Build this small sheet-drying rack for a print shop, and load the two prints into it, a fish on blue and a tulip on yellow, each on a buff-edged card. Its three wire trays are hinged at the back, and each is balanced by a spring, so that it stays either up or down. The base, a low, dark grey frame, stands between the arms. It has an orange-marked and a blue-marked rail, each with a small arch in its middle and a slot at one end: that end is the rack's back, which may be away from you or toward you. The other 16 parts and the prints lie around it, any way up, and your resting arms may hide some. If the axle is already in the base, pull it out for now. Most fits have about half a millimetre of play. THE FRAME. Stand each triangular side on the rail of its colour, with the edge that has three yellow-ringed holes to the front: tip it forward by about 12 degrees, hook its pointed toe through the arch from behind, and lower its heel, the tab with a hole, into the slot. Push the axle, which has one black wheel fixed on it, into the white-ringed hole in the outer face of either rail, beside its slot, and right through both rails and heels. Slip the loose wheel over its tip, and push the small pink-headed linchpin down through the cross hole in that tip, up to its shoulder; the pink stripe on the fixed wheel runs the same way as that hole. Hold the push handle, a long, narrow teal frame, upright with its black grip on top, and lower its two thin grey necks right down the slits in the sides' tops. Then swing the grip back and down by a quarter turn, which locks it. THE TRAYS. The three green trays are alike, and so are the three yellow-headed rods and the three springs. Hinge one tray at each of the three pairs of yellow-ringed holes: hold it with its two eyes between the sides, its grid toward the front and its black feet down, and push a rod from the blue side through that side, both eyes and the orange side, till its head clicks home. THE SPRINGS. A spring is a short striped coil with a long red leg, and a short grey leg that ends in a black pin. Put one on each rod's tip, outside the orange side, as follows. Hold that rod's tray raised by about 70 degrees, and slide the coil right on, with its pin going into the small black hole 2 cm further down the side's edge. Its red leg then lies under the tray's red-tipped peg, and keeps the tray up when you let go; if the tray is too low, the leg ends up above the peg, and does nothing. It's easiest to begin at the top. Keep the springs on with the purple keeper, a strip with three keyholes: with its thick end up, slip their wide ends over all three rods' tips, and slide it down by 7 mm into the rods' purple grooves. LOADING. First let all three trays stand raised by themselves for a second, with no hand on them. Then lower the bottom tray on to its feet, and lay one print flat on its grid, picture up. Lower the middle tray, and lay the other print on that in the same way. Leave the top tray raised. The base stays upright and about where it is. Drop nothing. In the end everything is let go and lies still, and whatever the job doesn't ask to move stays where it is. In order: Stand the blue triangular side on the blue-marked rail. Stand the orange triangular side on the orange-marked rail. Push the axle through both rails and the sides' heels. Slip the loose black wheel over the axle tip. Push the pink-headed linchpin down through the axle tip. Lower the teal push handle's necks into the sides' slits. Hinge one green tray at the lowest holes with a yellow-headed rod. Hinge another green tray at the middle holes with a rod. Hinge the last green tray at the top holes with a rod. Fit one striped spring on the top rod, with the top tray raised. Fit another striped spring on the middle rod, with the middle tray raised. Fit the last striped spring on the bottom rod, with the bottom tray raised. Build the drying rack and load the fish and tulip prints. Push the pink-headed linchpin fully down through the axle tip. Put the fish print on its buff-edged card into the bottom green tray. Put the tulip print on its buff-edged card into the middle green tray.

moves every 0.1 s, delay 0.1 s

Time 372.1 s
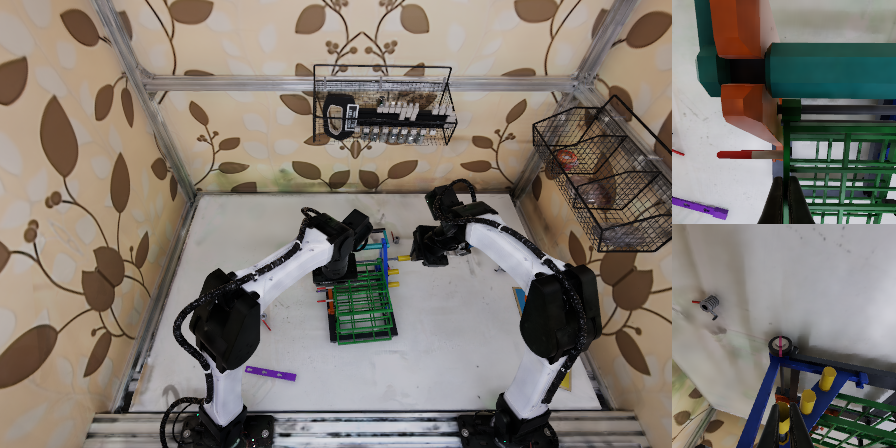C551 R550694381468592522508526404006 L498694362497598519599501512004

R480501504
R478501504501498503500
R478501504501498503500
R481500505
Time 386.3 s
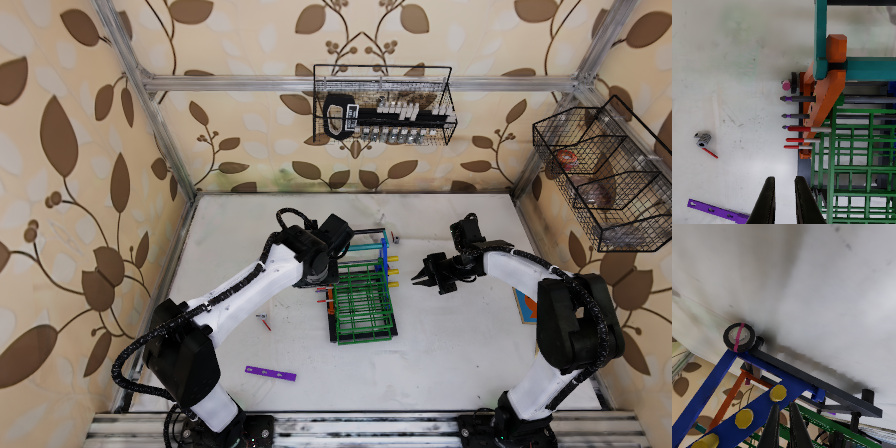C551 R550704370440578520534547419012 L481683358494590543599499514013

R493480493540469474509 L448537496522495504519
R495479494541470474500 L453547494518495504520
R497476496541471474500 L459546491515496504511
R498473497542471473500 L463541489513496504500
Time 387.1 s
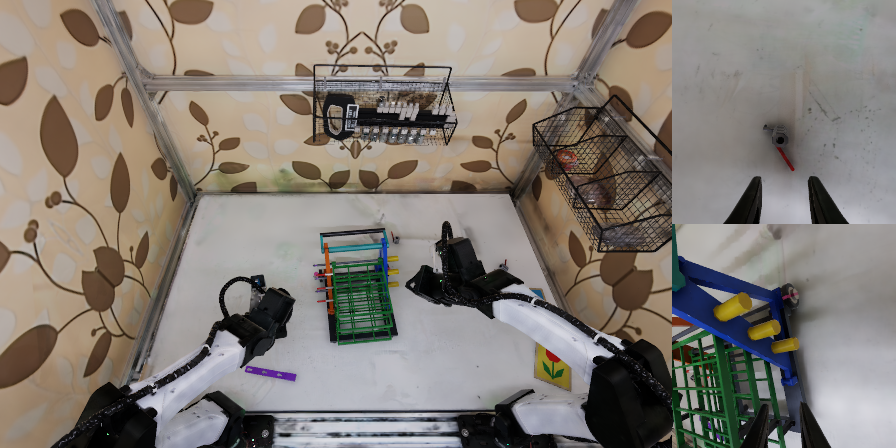C551 R546693358457577548587549500021 L453710343482581556597506522032

R502462497544477470500 L497503502
R503460496544478470500 L497503503
R502461495544478469500 L498503502
R499462494544479469500 L498503502
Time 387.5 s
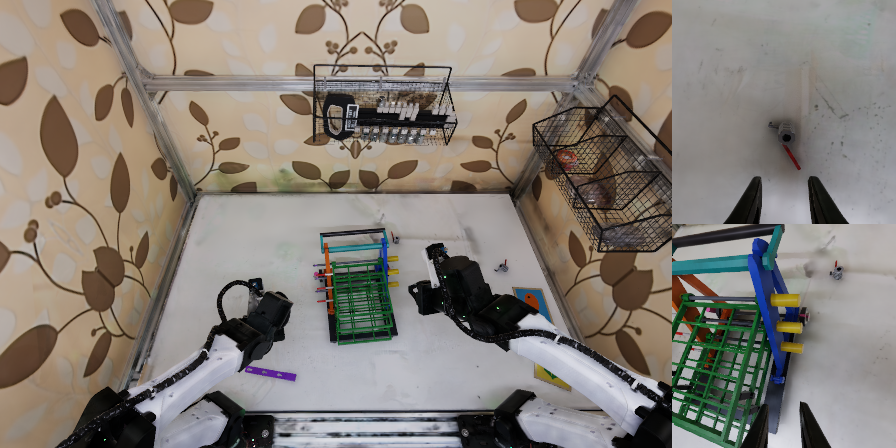C551 R547685353461565565591517538021 L453710343482581556597506522032

R490471493540476468500 L498503502
R482479493537474468500 L498503502
R475488494534473467500 L498503501
R472493492532472467500 L498503500
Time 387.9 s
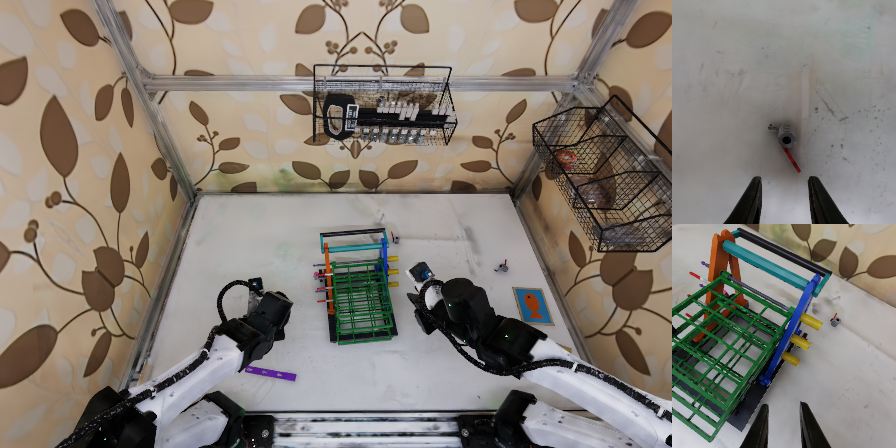C551 R542682348458555572574474562021 L453710343481580557597506523032

R470495490532472467500 L499502500
R470496490532472468500
R472498488531473470500
R473498486530474471500
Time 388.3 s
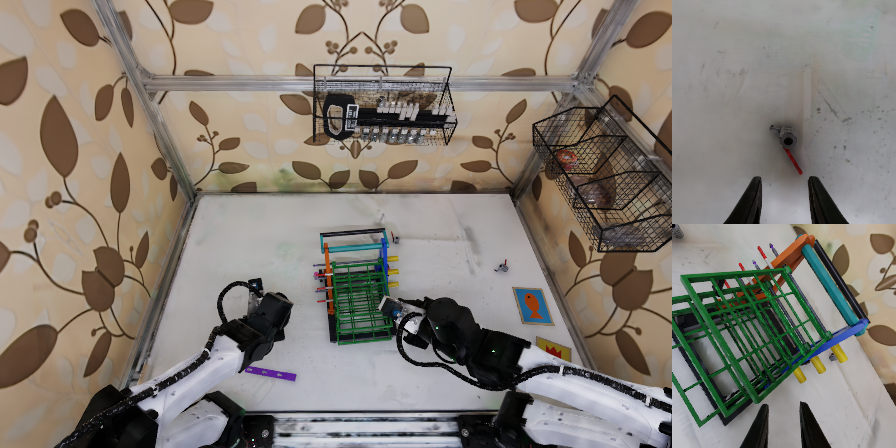C551 R534687341452552571535437570021 L453711343481580557597507523032

R475497486528477476500
R476496487525479480500
R478495490522483486500
R478493491519485491500
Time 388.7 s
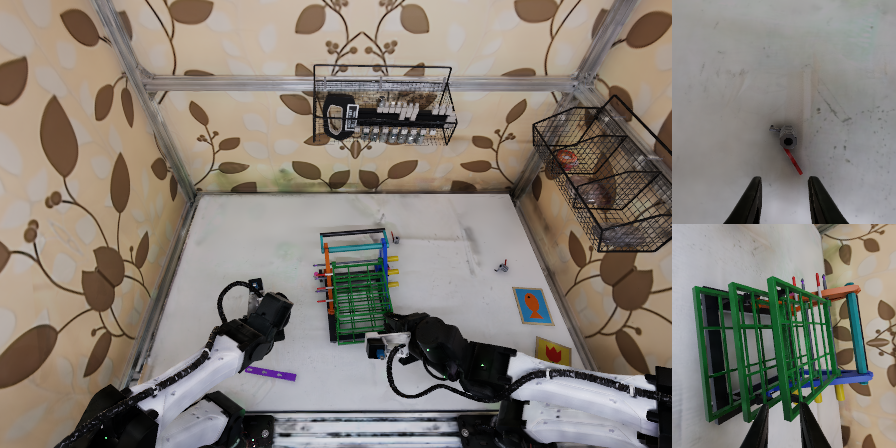C551 R527690335446550568499419559021 L453711343481580557597507523032

R482498502512492495500
R485504512506498498500
R489501513504501501500
R492493510503501504500
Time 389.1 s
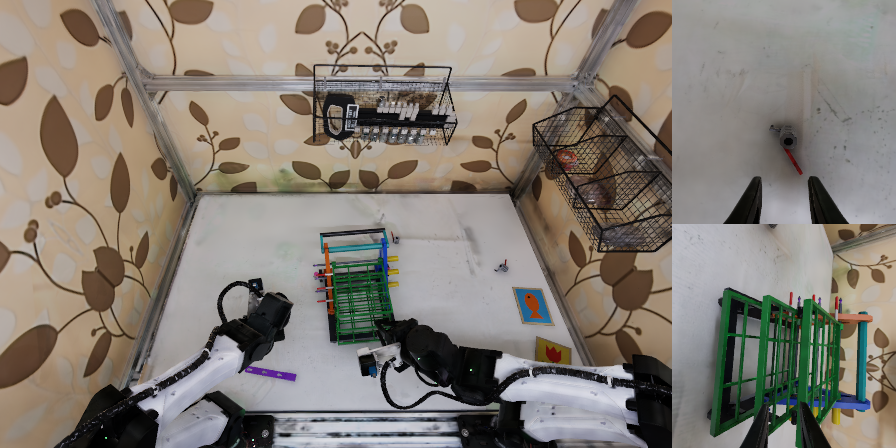C551 R524696334446552566486417554021 L453711343481580557597507523032

R493483507504501507500
R494483507504501507500
R494484506504501507500
R494485506503501507500
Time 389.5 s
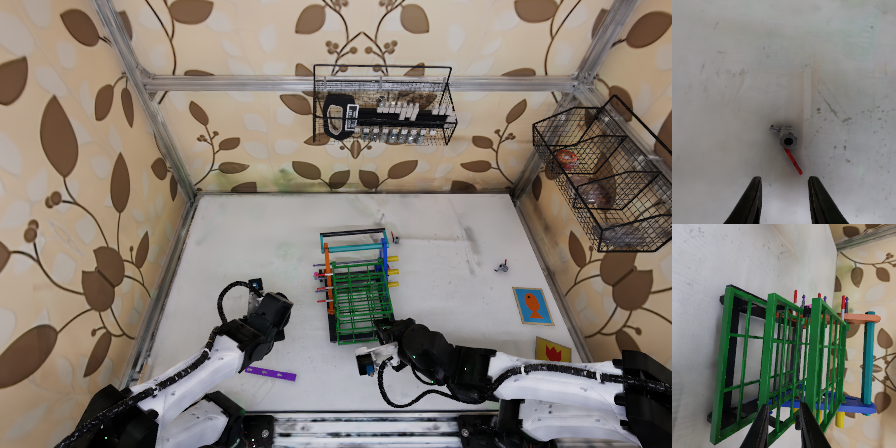C551 R523695335445551567487416553021 L453711343481580557597507523032

R495487505503501505500
R497491503502501504500
R497493502
R498495501
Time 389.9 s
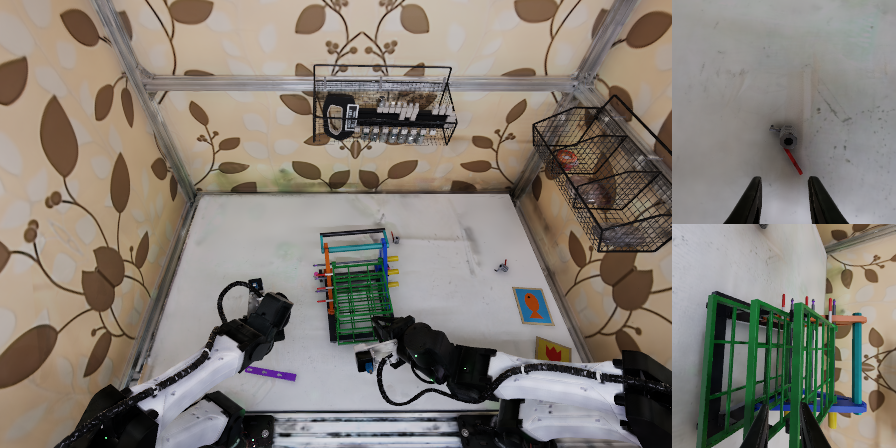C551 R522693336443547568491415551021 L453711343481580557597507523032

R499497501
R500498501
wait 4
R496495504501500502500 L506502514505504495500
R492492507502500505500 L513504529509507491500
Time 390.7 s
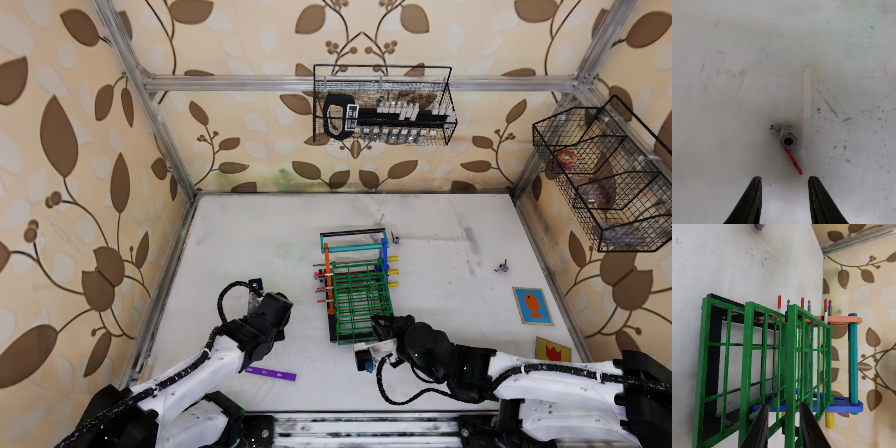C551 R522692336443546568492414551021 L453711344481579558597507523032

R489495511502501505500 L510514534509506491500
R488500512502500505500 L509518535508506492500
R488506512501500502500 L505517526505504494500
R489509511 L502514519503502496500
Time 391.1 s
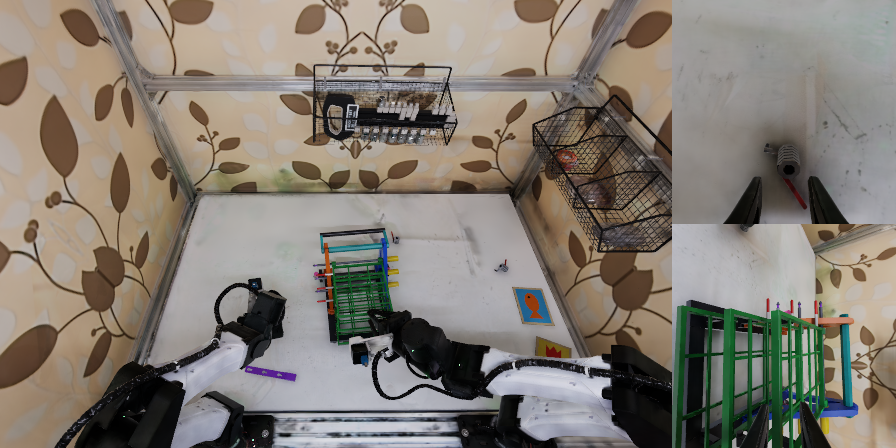C551 R520692340444543571497413550021 L450720349483580557597505522032

R490508508500498500500 L504505513502501497500
R492508506499498499500 L504501507501501497500
R496508502498497498490 L505497505502501497500
R498512498497497496490 L505496506502501497500
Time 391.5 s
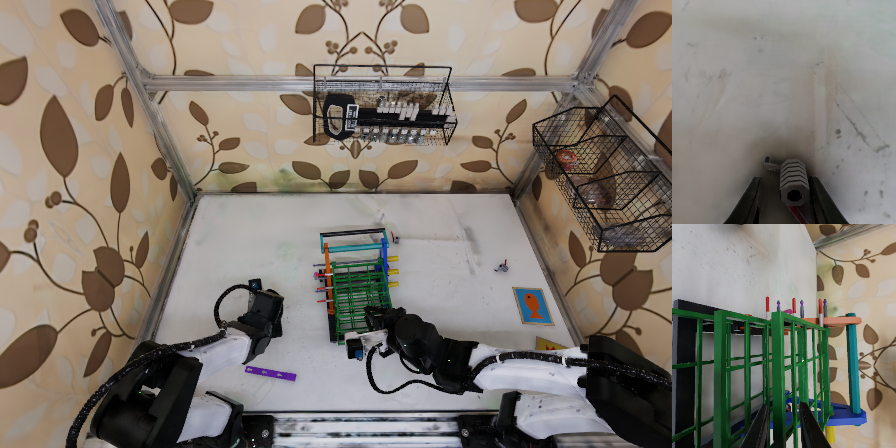C551 R518694343444543571497414550017 L450723350483581556597505522032

R502514493492497494495 L505496506502501497500
R505515491488497491500 L505496506502501497500
R506506491484497491500 L505496506502501497500
R508499489481497492500 L505496506502501497500
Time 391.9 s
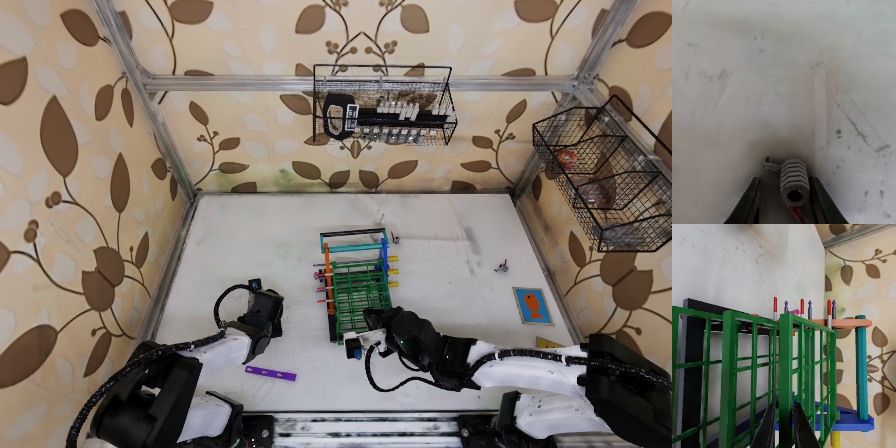C551 R518694342445550567492417555012 L450723350483581556597505522032

R507492490479497494500 L505496506502501497500
R507488491478497495500 L505496506503501497500
R506487493478497495500 L504496505502501498500
R505486494478497495500 L502496504
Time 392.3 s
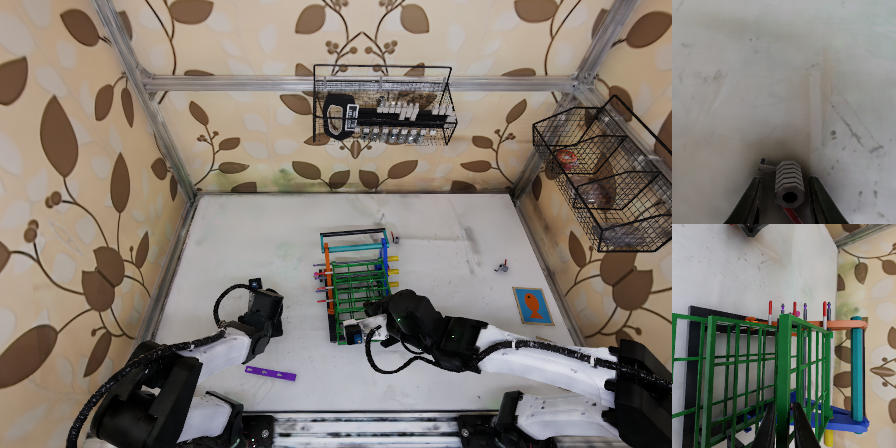C551 R518685343446560559491426567012 L451723351486581557598502521032

R505487497478497495500 L501497502
R504491498478497495500 L501497502
R504496499477497494500 L501498502
R504498499476496494500 L500498501
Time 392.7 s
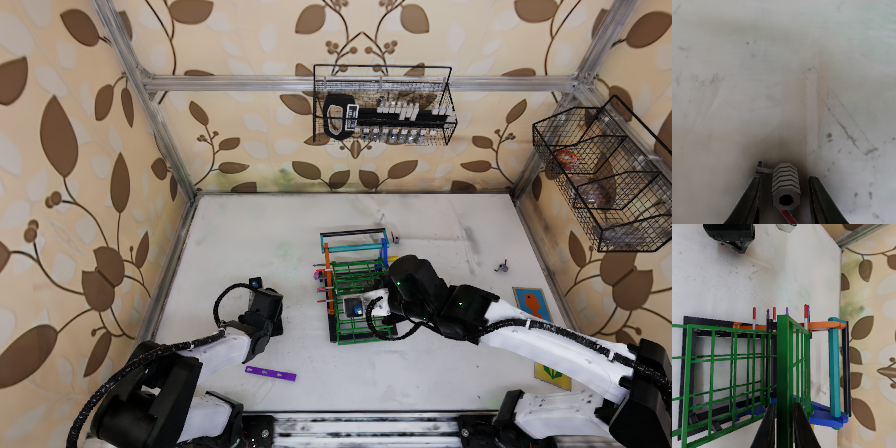C551 R517673348446568549491437578012 L451722351486580558598502521032

R504497501476496494500
R504497502476496494500
R504499502475496494500
R504501501475496494500
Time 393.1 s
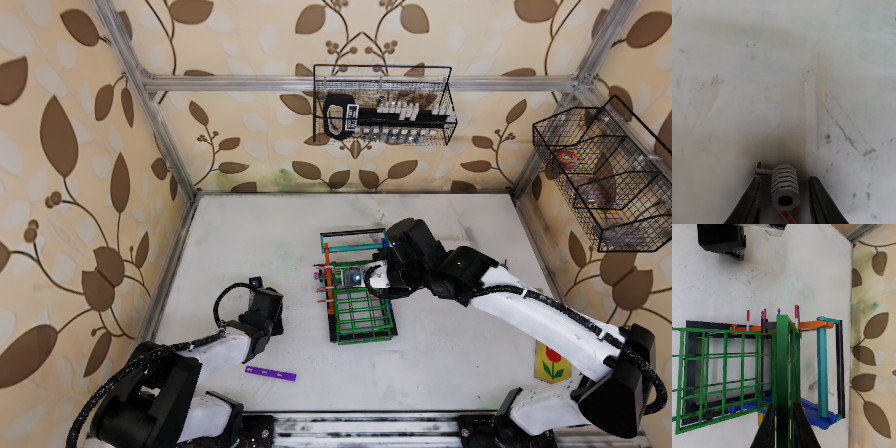C551 R517665354447575540491448585012 L451722352486580558598502521032

R503502503475496494500
R503503504476496495500
R502505505478496495500
R502506504480496496500
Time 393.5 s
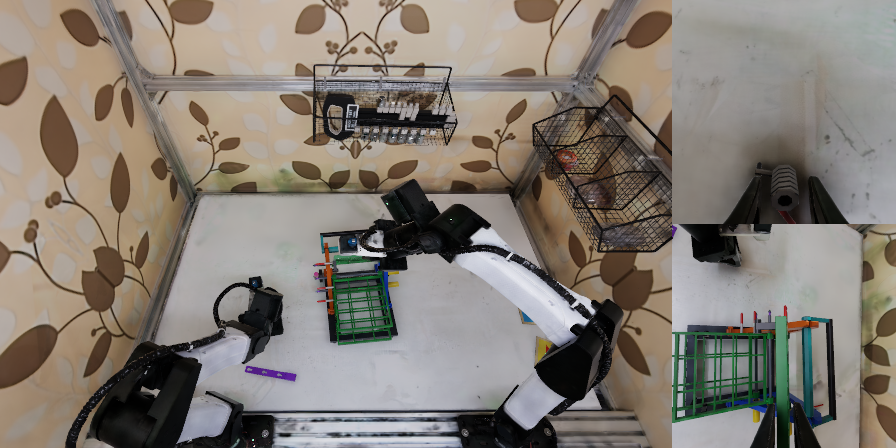C551 R516659363448580530492461592012 L451722352486580558598502521032

R500507505485497497500
R498506507489497498500
R499510499490497498500
R500513493491497498500
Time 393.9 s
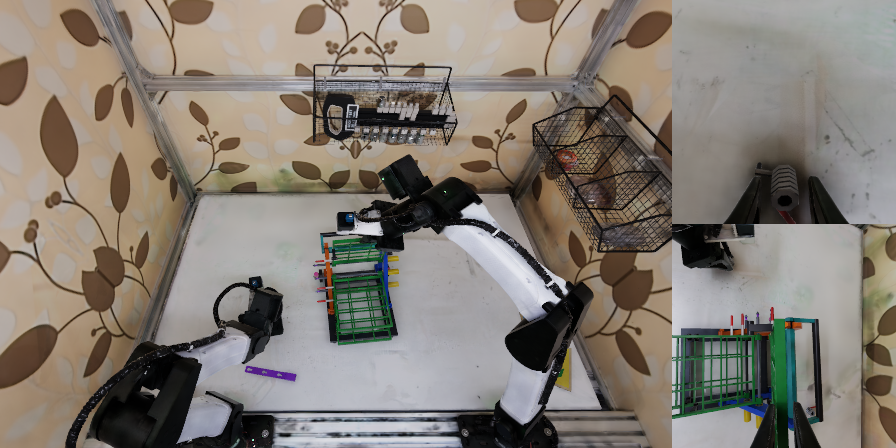C551 R514656370448581527494464593012 L451722352486580558598502521032

R502516487490496498500
R501516486490496498500
R501516487491496498500
R501516487491496497500
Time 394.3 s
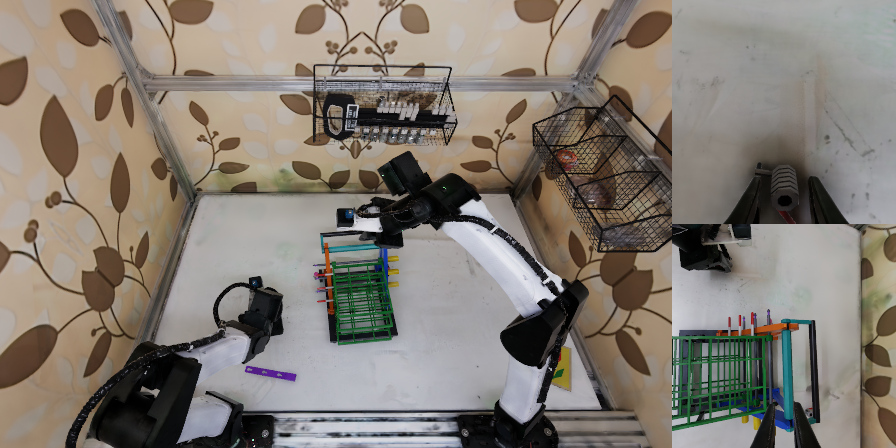C551 R514656370448581525493466594012 L451722352486580558598502521032

R501515490492497498500
R501513493494498498500
R501508496497499499500
R501504497
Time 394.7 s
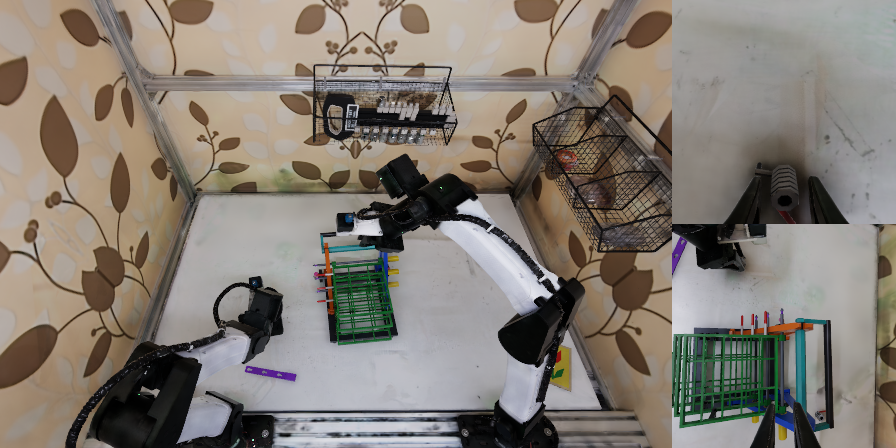C551 R514659367448583519490472595012 L451722352486580558598502521032

R501502499
hold
hold
hold
L500500500500500500467
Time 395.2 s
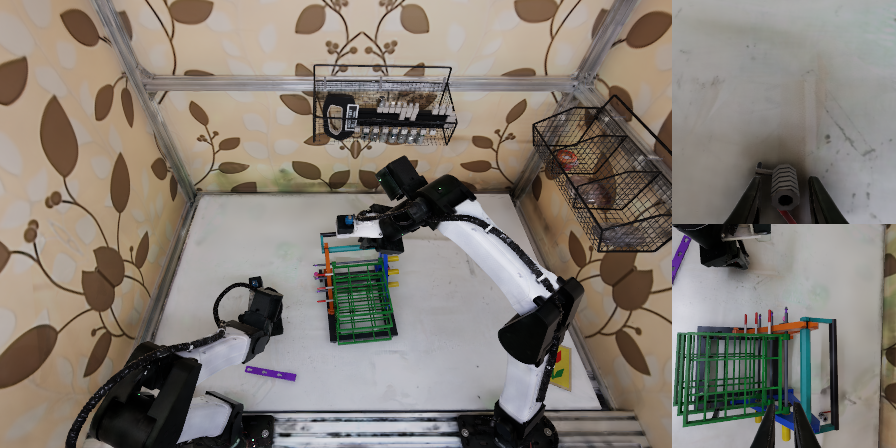C551 R515660367449584518489473596012 L451722351486580558598502521032

L500500500500500500467
L500500500500500500484
L500500500500500500484
L500500500500500500484
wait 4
R488482512511504505510 L502495496498499499490
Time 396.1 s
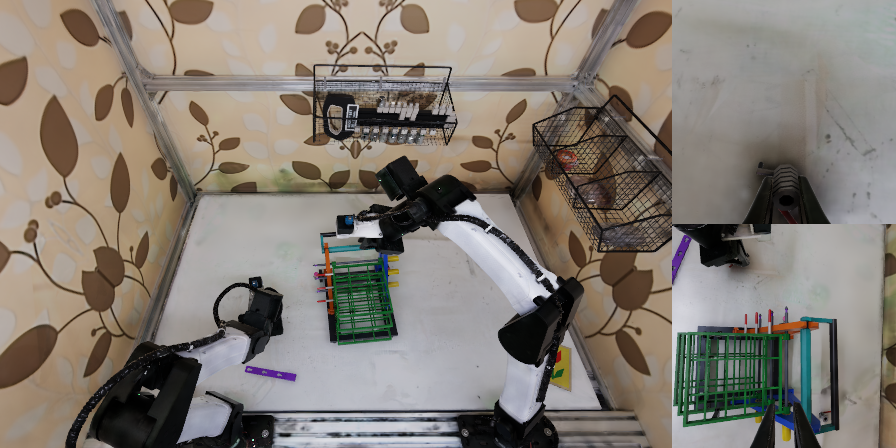C551 R515660367449584518489473596012 L451722351486580558598502521016

R477466523521508510510 L503490491495499497490
R467443523530511518505 L518483501497497483490
R460423517535513524500 L532481510499495470490
R461407506536513530500 L544486518498493458490
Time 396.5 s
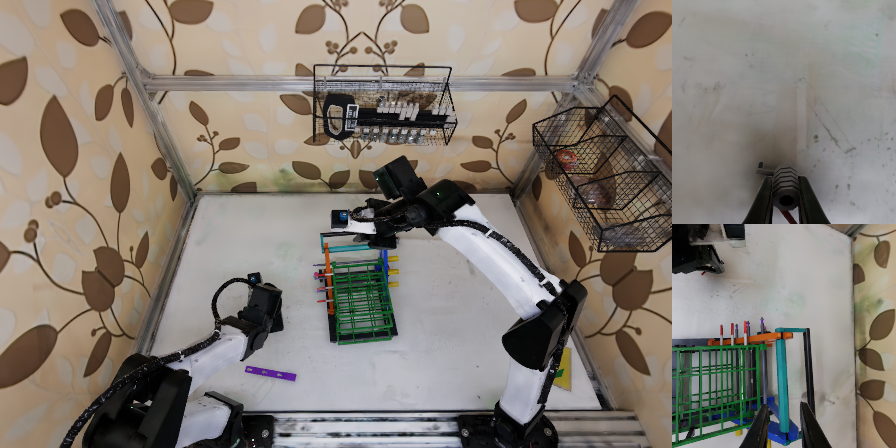C551 R506650371441570540501451587021 L456715354497581559596486524016

R465397501535514534500 L551490522497493450490
R474393494533514537500 L552491524494493446490
R481390490532513539500 L552487526493494444490
R487416482531512534500 L549478527492495444490
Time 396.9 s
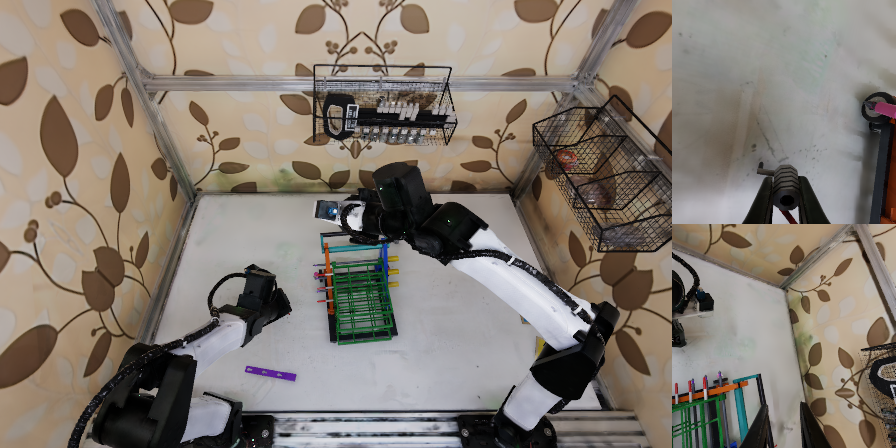C551 R498629367430540559521433571021 L465715360525580555580451535016

R492440477530511528500 L547472527492497444490
R495490477524509513500 L543467523490500444490
R497522483520507501500 L539464519489503444490
R503539486518507495500 L532460514487506446490
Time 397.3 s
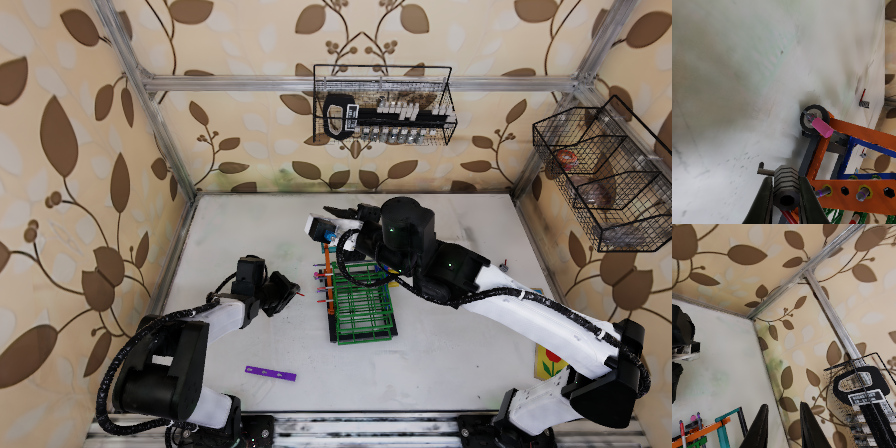C551 R495630357429521567531423556021 L474710368557564552544423546016

R508543485517507494500 L526457510486509447490
R514538481518507495500 L517457505485513450490
R518531480518506497500 L510460500484516453490
R523526479518506498500 L503465494485518459490
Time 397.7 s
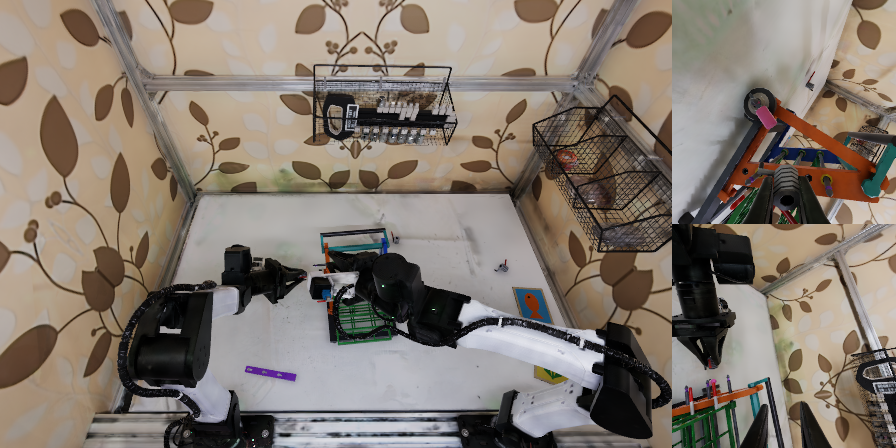C551 R499657350434527570516414548021 L477701374582537543506418557016

R526526480518506498500 L499468490486519464490
R530527479517506498500 L497474491489517471490
R533528479516506497500 L495480493490515476490
R535525479515505497500 L503489495494510484490
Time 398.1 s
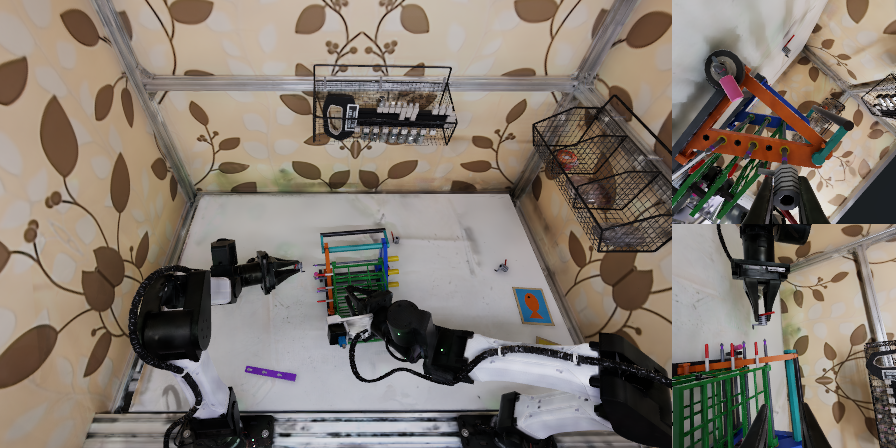C551 R511679341439528574502407536021 L474694375594513531488427567016

R535522480514504497500 L510495498497505491490
R530517484512502499500 L517498496498504495490
R524513487510501500500 L521503492497504497490
R510507501507502501500 L517508490496504498490
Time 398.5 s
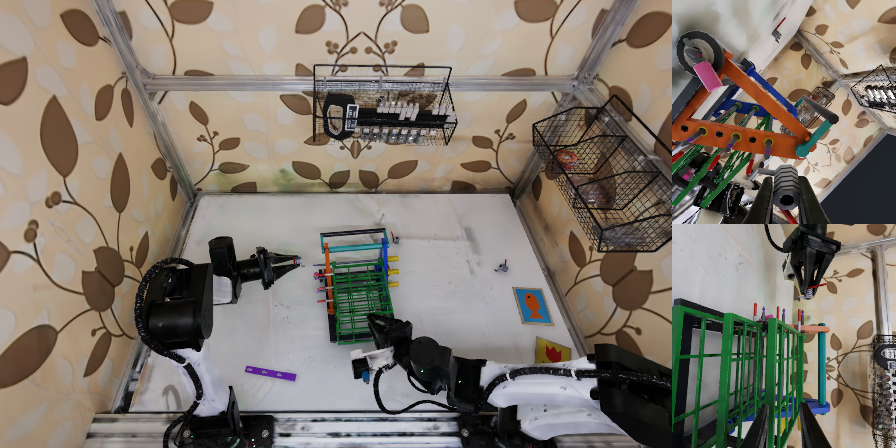C551 R522692335441528576492405530021 L477691376595509529486427566016

R498503512504503502500 L510512490495503499490
R493494514503503504500 L505512491495502499490
R493490510502502505500 L504511492496502499490
R492480506503501508500 L504511492496502499490
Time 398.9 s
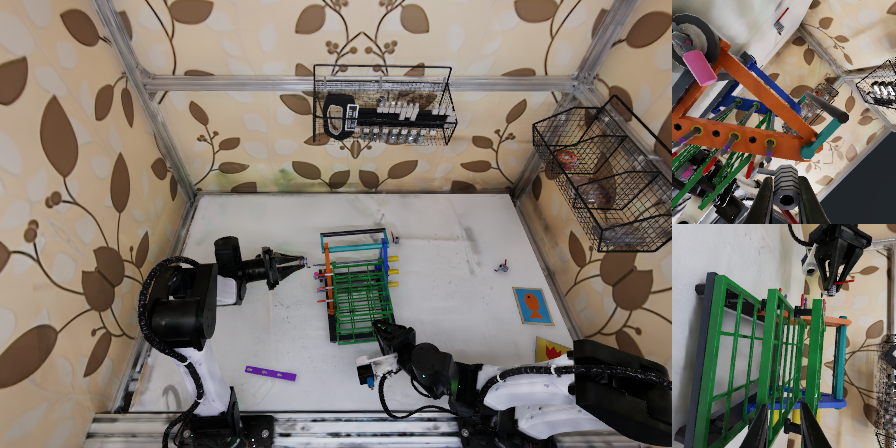C551 R524698336443531576488405529021 L479692376596508528487427567016

R491480505503501508500 L503511492496502499490
R492480505503501508500 L503511492496502499490
R492481505503501507500 L503511492496502499490
R494484504503501506500 L503509493496502499490
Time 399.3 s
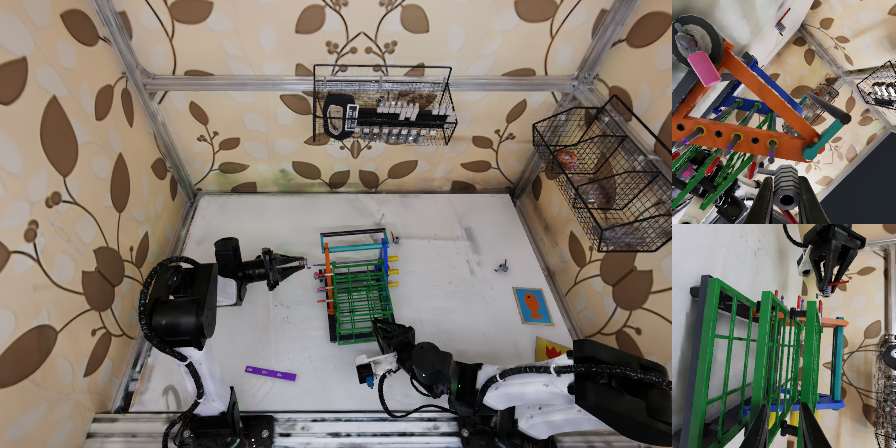C551 R522694337442527577492404528021 L479694375596509528487429569016

R496490503502501504500 L503504495498502499490
R499496502 L502500497
L502499498
L501499498
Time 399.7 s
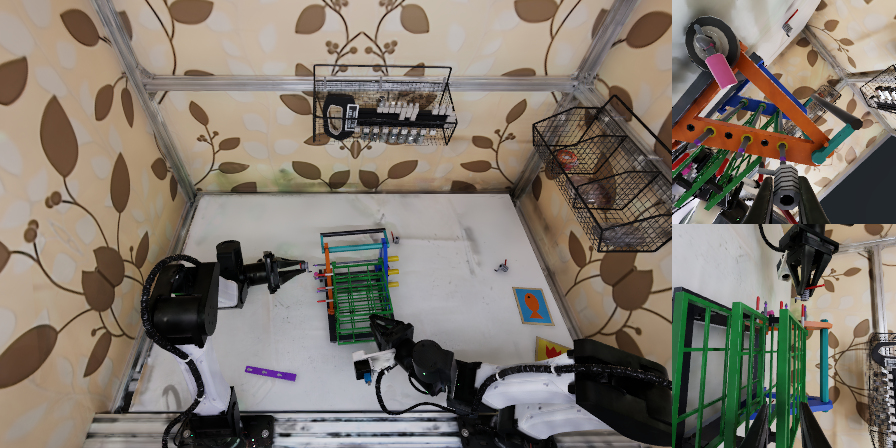C551 R521692337441524577495404527021 L479694374596509527487429569016

R501502500 L501500498
R501502500
hold
hold
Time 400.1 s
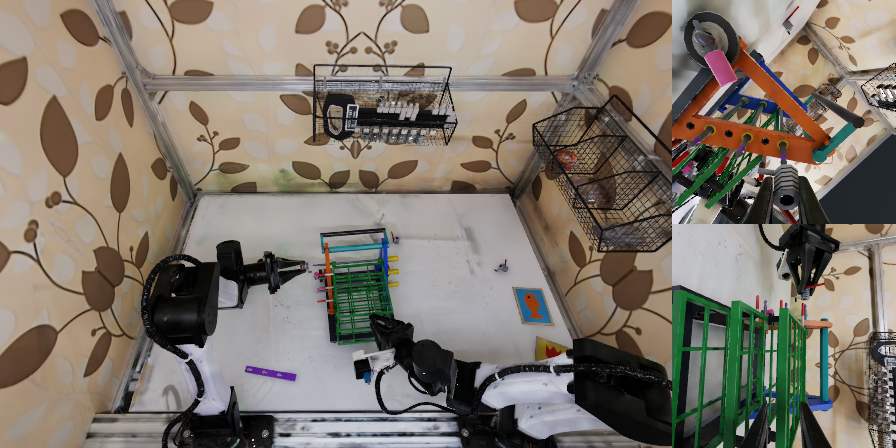C551 R521692337442525578495404527021 L479694374596508526487429570016

hold
hold
R496497502501500503500
R492493504502499506500
R489496508502499506500
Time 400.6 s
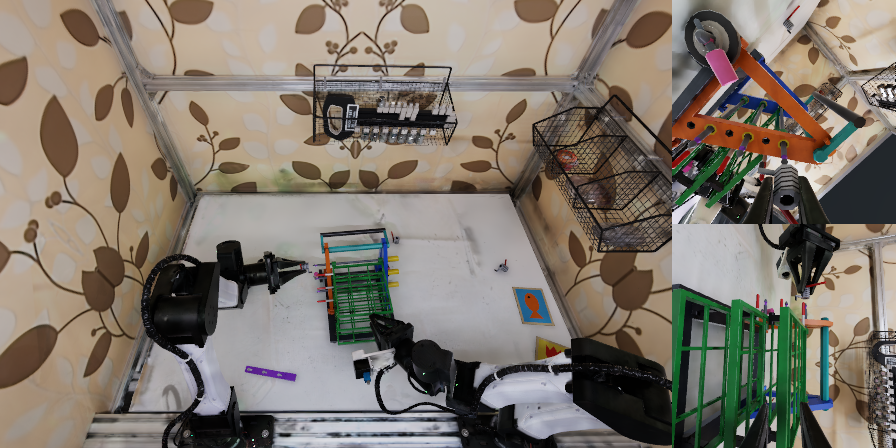C551 R521693338442524578495404526021 L479694374596508526487429570016

R488497511502499506500
R488499513501499504500
R488500512501498502500
R490499510
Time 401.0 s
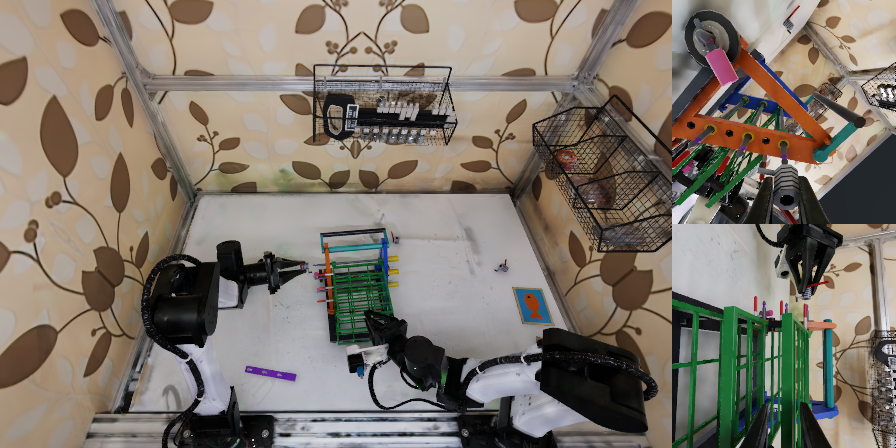C551 R518694342443523579497404526021 L479694374596508526487429570016

R492500508500498501500
R495500504500498500490
R496499502500498500490
R498505499498498498495
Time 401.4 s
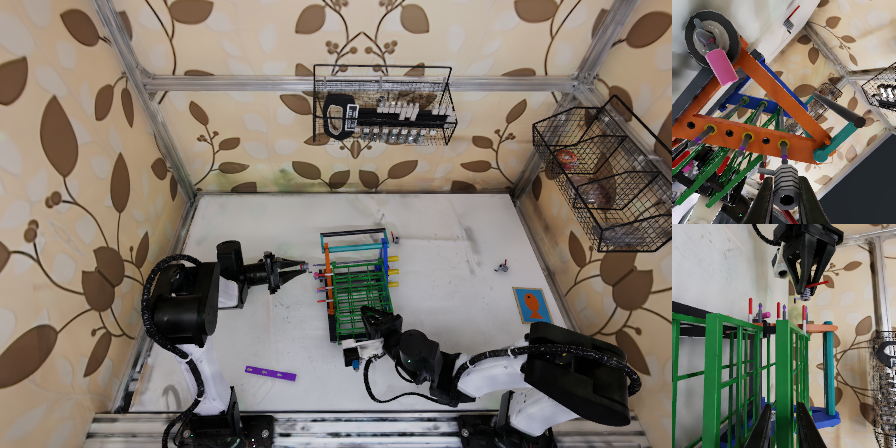C551 R516694344443522579498403526012 L479694374596508526487429570016

R500511498497498496500
R502516496492498493500
R504520494487498490500
R506514493482498490500
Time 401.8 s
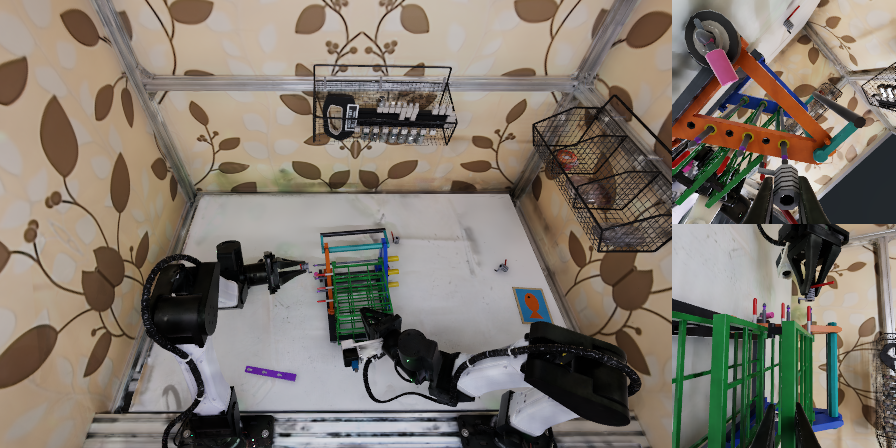C551 R516695344444526578495404529012 L479694374596508526487429570016

R509512490478497490500
R509504491477497492500
R508500491476498493500
R506494493476498494500
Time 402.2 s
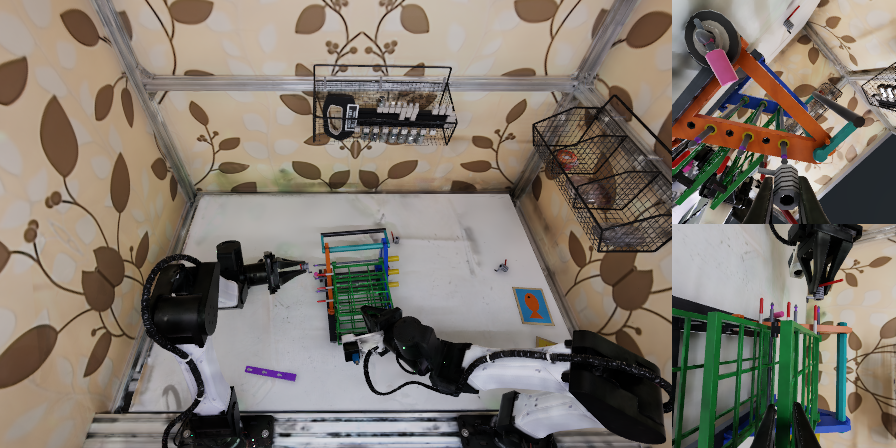C551 R516691344444543571491412546012 L479694374596508526487429570016

R505490494477498495500
R506488496477498496500
R506488496477498497500
R506488497477497497500
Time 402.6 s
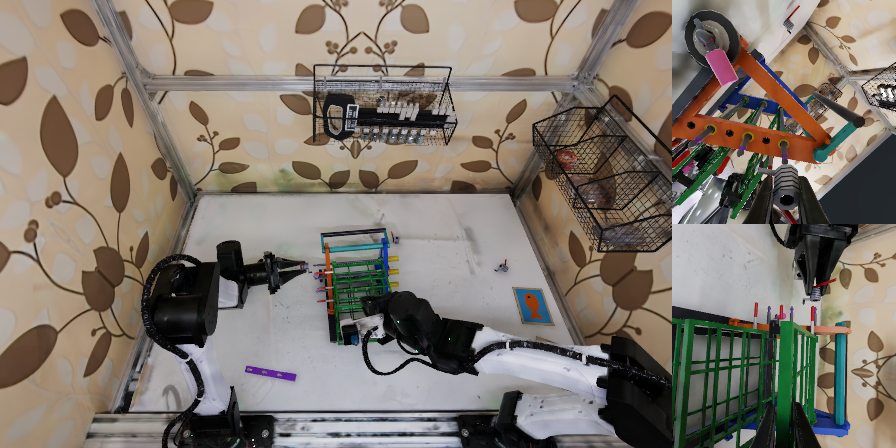C551 R516684346445554564490420559012 L479694374596508526487429570016

R505488497477497497500
R505491498477497496500
R504495498476497496500
R505497498475497495500
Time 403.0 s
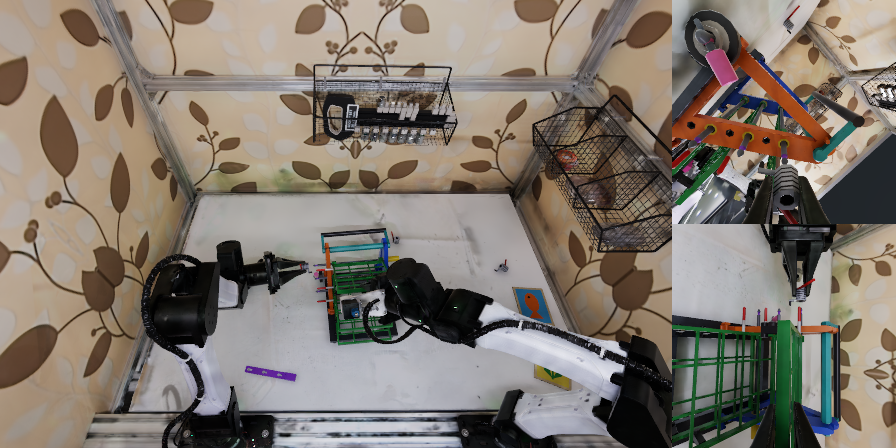C551 R516674350445565553490432573012 L479694374596508526487429570016

R505497499475497495500
R505497500475498495500
R505498499475498496500
R506499499475497496500
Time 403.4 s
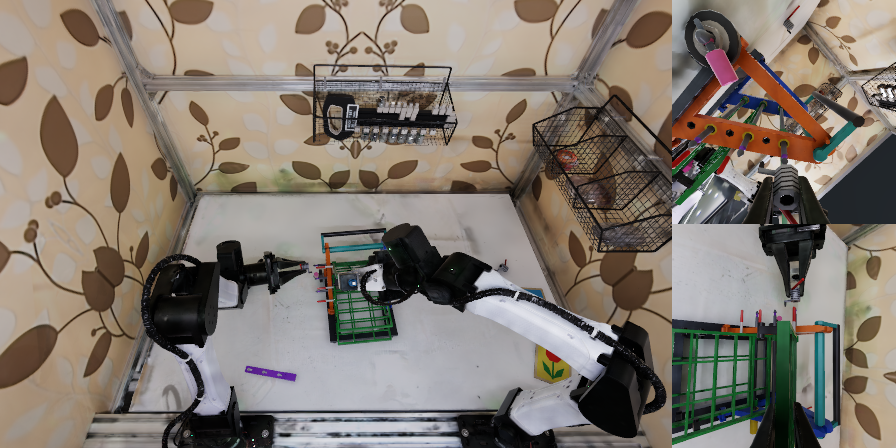C551 R515668356447574542490445583012 L479694374596508526487429570016

R506499499474497496500
R505499501475498496500
R505500501475498496500
R505502500478498497500
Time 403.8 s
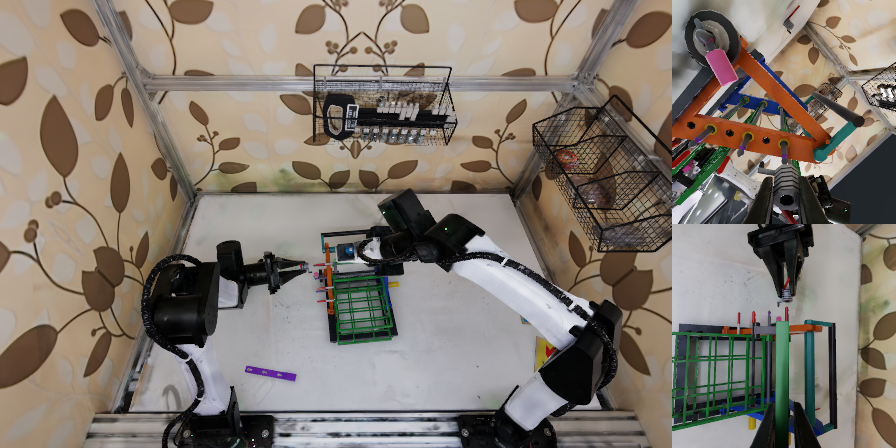C551 R514663363448579532490457590012 L480694374596508526487429570016

R504503499480498497500
R503502501485498498500
R500500504489498500500
R502503498491498500500
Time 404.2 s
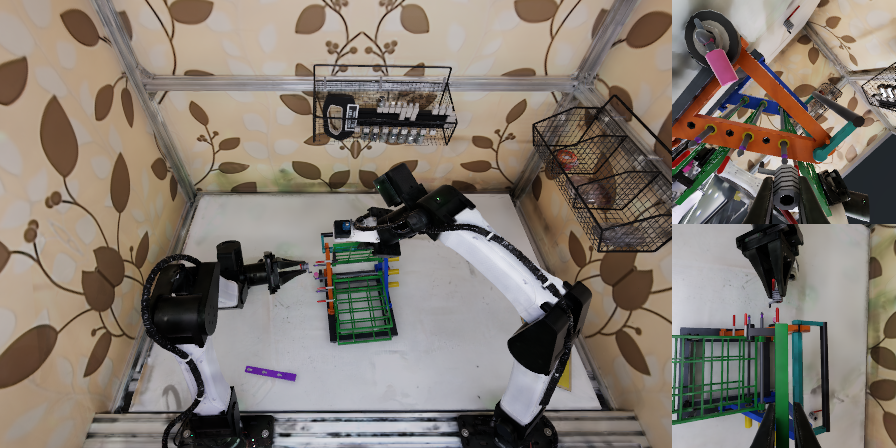C551 R513660369449582526492465593012 L480694374596508526487429570016

R503506491491498499500
R503508486491497499500
R503508486492497499500
R502508487492497499500
